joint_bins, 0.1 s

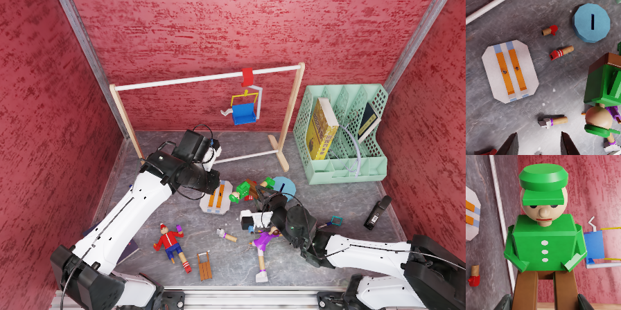R joints 55 76 28 40 21 -76, 280 -22 207, 83 54 -14, 21 -8 97, 47. L joints -29 80 84 -63 6 -8, 287 124 262, 39 -35 -85, -43 -89 17, 35. Camera -119 73 890, 63 -1 -77, 0 -100 2

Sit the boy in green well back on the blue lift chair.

126 132 135 124 129 141 7 134 127 130 126 130 128 96
